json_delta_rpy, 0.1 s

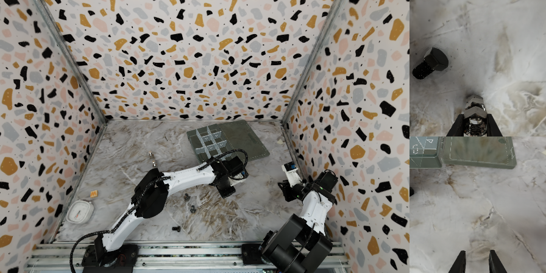R 246 -397 123, 68 24 -69, 33 -94 0, 25. L 251 -161 47, 11 -24 -96, -91 -41 0, 23. Camera -131 -47 883, 65 -2 -76, -1 -100 1

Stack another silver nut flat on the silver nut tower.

{"left": {"position": {"x": 0.2, "y": -0.2, "z": 0.5}, "grip": 0.00}}
